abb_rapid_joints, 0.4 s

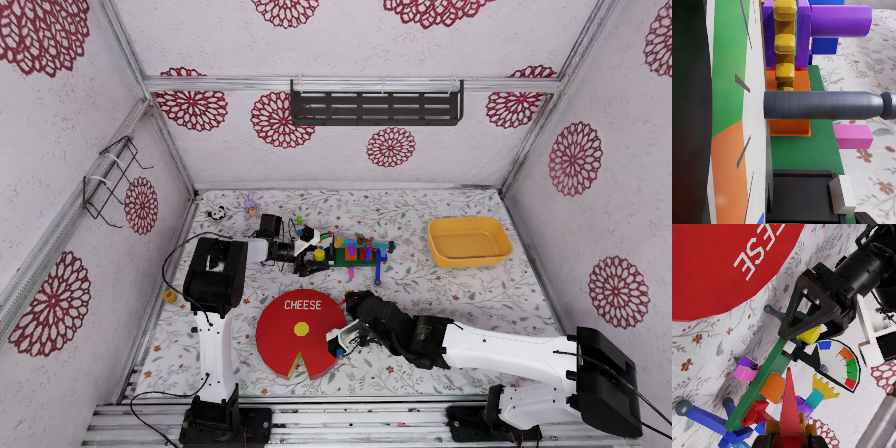R joints 64 80 48 -7 28 -87, 234 15 165, 73 43 -53, 28 53 80, 17. L joints -8 127 76 -8 71 58, 417 86 69, 3 -96 -27, -100 -3 -1, 60. Camera -129 61 885, 64 -1 -77, -1 -100 0
T_ROB_R: MoveAbsJ [64.5,79.5,48.5,-6.9,28.0,-87.2], vmax, fine, tool0;
T_ROB_R: g_MoveTo 16.9;
T_ROB_L: MoveAbsJ [-7.8,127.2,75.9,-8.2,71.4,57.9], vmax, fine, tool0;
T_ROB_L: g_MoveTo 59.8;

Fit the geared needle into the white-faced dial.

T_ROB_R: MoveAbsJ [61.4,113.0,50.3,52.9,45.9,-105.8], vmax, fine, tool0;
T_ROB_R: g_MoveTo 1.8;
T_ROB_L: g_MoveTo 48.2;
